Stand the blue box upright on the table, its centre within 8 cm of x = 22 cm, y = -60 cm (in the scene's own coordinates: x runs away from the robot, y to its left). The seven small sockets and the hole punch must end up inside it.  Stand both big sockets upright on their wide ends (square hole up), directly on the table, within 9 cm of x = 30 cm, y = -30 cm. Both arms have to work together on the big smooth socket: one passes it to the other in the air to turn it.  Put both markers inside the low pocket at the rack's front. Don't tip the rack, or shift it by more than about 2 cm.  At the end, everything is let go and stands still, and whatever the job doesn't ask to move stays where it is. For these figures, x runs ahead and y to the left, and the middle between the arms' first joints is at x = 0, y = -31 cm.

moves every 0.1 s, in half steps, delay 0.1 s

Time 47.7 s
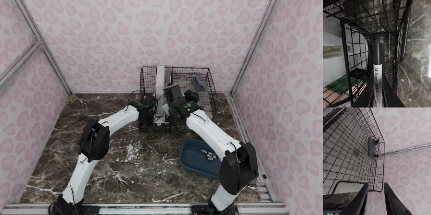C550 R548648395553536577545411510030 L498710394533590528497531405017

R508498640511488509500 L492504499
R503492607513490510500 L491504501
R498492584514492512500 L491504501
R488494554512492512500 L493504501
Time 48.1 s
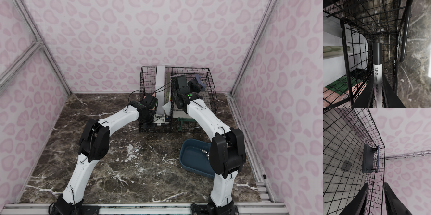C550 R553651412554536576544411511030 L498710394533590528497531405017

R481492540512492512500 L494502500
R479494530512492512500 L494502500
R479494528512492512500 L494504500
R479494528512494512500 L494504500
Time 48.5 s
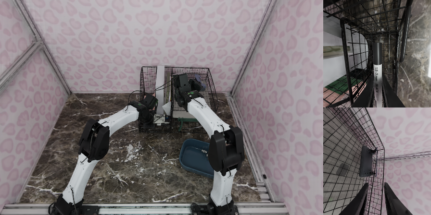C550 R554650414554536576544411511030 L498710394533590528497531405017

R479496528511494511500 L494502500
R481496525511494511500 L494502500
R487496516508496508500 L494502500
R492496508506498507500 L494502500
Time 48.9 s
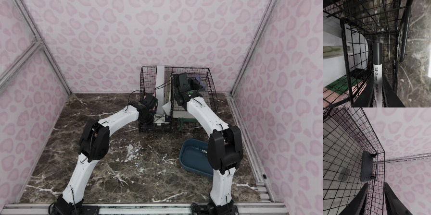C550 R552650417551535579546412509030 L498710394533590528497531405017

R498498504 L494502500
L494502500
L494502500
L494502500
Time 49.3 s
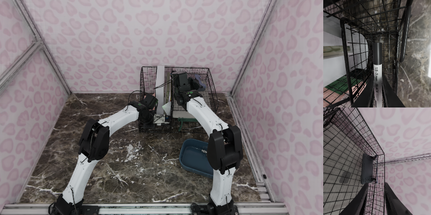C550 R551650418549534580548413508030 L498710394533590528497531405017

L494502500
R509506521501494498500 L494502500499500502514
R517510542502486496500 L494502500499500502509
R530520558500488496500 L493504497498500504507
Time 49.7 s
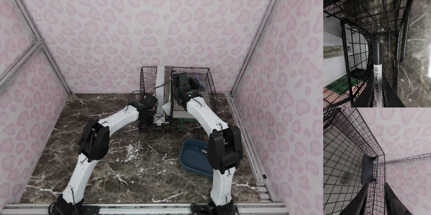C550 R551650419548534581549413508030 L498710394533590529497531405021

R541528563498492495500 L490506492496500505500
R532524553498496495500 L490482478493500506500
R521516537 L489456465491500507500
R507502518 L491420459494502504500
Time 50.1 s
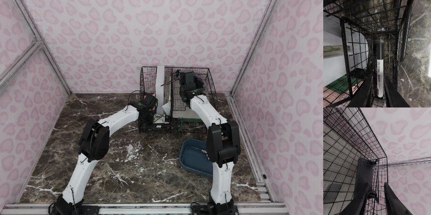C550 R559656428547535581548413509030 L497710394532591528497530405025

R501492509 L497382460500502500500
R498490504 L485366459508504490500
R498492504 L478356458515508480500
R497494501 L460368444517508475500
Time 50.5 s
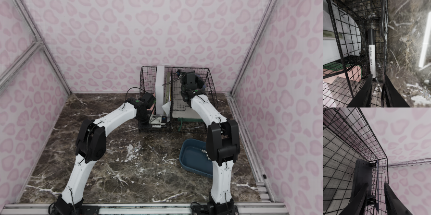C550 R559656430547534582548413509030 L488704387520595522497523403025

R497496501 L454382444519510471500
R500496500 L447404445515506469500
L443418454514502467500
L439430466512496466506
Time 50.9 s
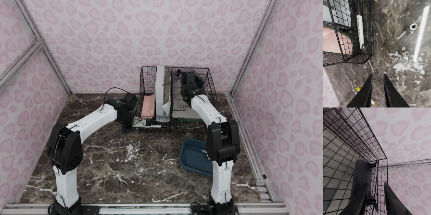C550 R559656430546534582547412510030 L467695375517596521500521402025

L435436473510490465506
L433440489510484465507
L429448498508478464500
L428460526504466465505
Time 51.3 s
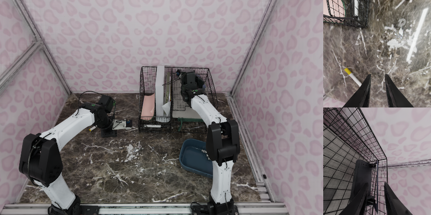C550 R559656430546534582547412510030 L443693368516597520516517403032

L430470549501458466500
L447480590501452468500
L462490623500446470500
L475502643503450471500
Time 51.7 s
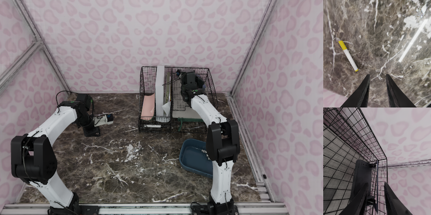C550 R559656430546534582547412510030 L422694372514598516544508411035

L477510642507454473500
L482512620513466475500
L486514605516476476500
L503506581518486477500
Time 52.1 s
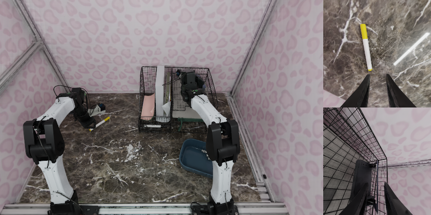C550 R559656430546534582547412510030 L408703387512598513566502425035

L516496572522494479500
L534480564526500480500
L545468564527504481500
L551466565527506481500
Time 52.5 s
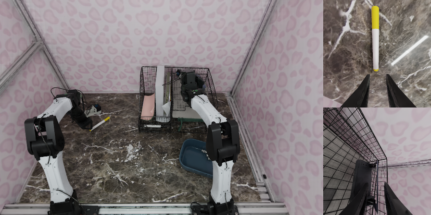C550 R559656430546534582547412510030 L403708389512599510571498430035

L552466563527506481500
L552466563527506481500
L550468562527506481500
L544470555525504482500
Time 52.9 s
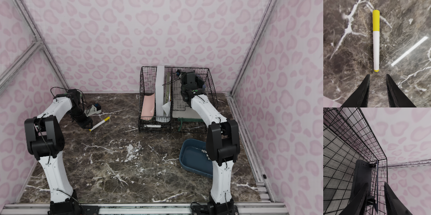C550 R559656430546534582547412510030 L403706390514598512572499430035

L539478542519504486500
L532488527514504488500
L521494513508504492500
L507496505
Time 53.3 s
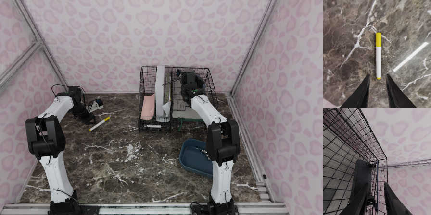C550 R559655430546534582547412510030 L408704396519596521570501429035

hold
L498500495
L495500496
L495502496
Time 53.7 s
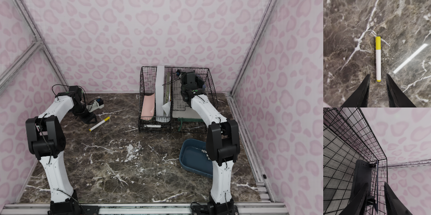C550 R559656430546534582547412510030 L409704397521595522570501429035

L497502497
L498500495
L498500495
L498502495
L500502496
L500502496
L499500497
L497500497
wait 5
R500498500500502500470
R500498500500502500470
R500498500498502499489
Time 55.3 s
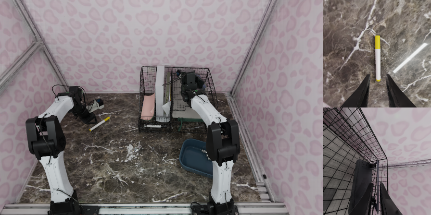C550 R559656430546534582547412510007 L409704396521595521570501429035

hold
R501504498496500500500
R502508496492500499500
R498478490494498498499
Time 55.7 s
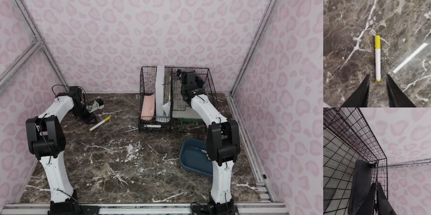C550 R559655430546534582548413509002 L409704396521595521570501429035

R495450485
R490442446498490499499
R485438407504484502499
R481448364506478500499
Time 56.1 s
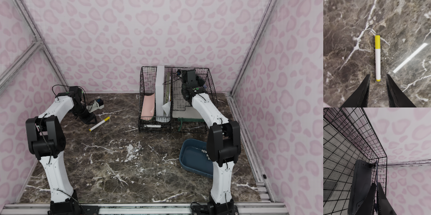C550 R560654425546538580547413515002 L409704396521595521570501429035

R481454349506476500499
R481466349504476500499
R483478354503476499499
R483490354499474497499
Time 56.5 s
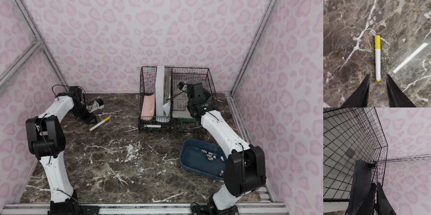C550 R559650398537541584546414522002 L409704396521595521570501429035

R482500351495472496499
R469510352491458496499
R457518354488446497499
R447536374486424496499
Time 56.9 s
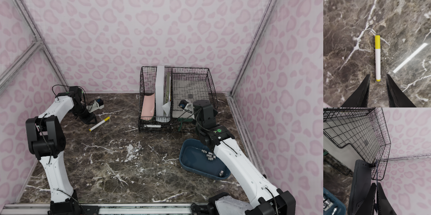C550 R556650372524542587542414530002 L409704396521595521570501429035

R441554393486410496499
R440566421487404495499
R443568439488402493499
R443566450490400494499
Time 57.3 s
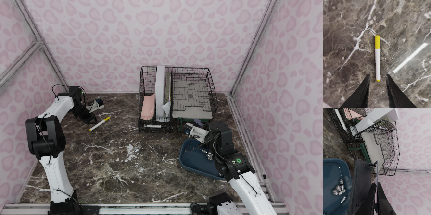C550 R553657354492548587529417548002 L409704396521595521570501429035

R440560451493398495499
R449566457498402495499
R457570463502408496499
R472588484503432497499 L500498504
